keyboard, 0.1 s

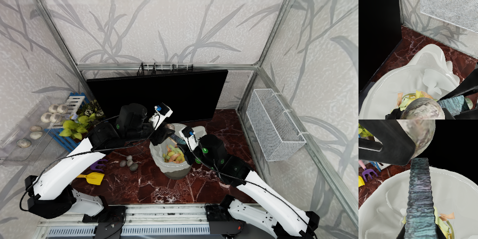R 10 556 333, -67 39 62, 68 0 73, 23. L -40 486 363, 73 50 47, 56 -3 -83, 40. Camera 894, 0 76 65, 100 0 0

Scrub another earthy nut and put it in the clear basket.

R> x23 L> f4 x40
